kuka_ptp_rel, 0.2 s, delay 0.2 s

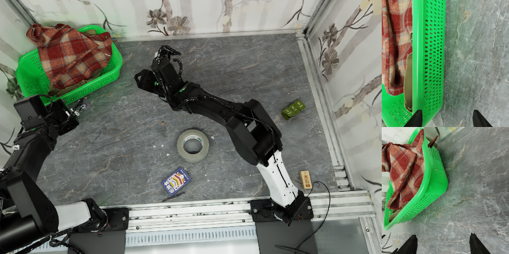R joints 42 132 99 3 -6 55, 468 141 121, 57 65 -50, 11 -66 -74, 56. L joints 21 83 43 -6 13 80, 369 408 103, 70 3 -71, -64 -40 -65, 56. Camera -13 -8 865, 36 -1 -93, -6 -100 -1

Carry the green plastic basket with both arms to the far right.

R: PTP_REL {A1 0.06, A2 1.09, A3 1.76, A4 -0.53, A5 -0.77, A6 0.54}
L: PTP_REL {A1 1.14, A2 0.94, A3 0.75, A4 0.21, A5 1.41, A6 1.34}
